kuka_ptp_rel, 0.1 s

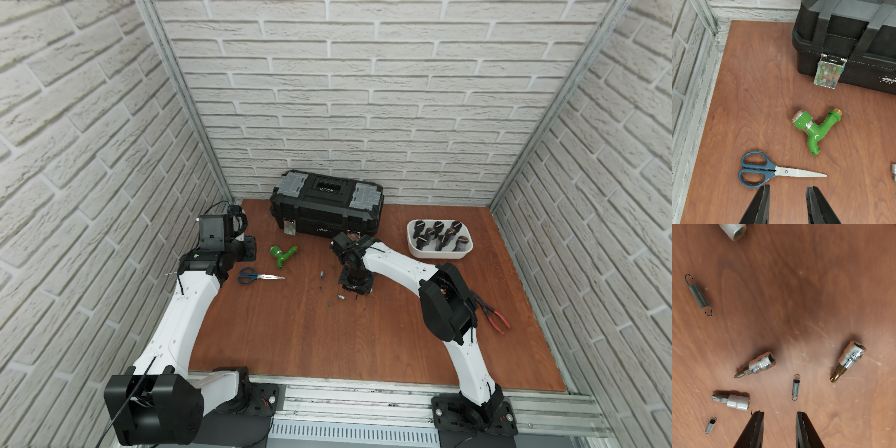R joints 45 127 104 -63 0 60, 315 7 47, 3 4 -100, -27 -96 -5, 23. L joints 5 69 62 -37 0 1, 349 333 234, 71 6 -70, 7 -100 -1, 21. Camera -93 37 870, 64 5 -77, 6 -100 -1

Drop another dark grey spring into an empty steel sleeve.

R: PTP_REL {A1 0.03, A2 0.09, A3 0.05, A4 -0.06, A5 0.00, A6 0.04}
R: GRIP(23.9)
L: GRIP(21.3)
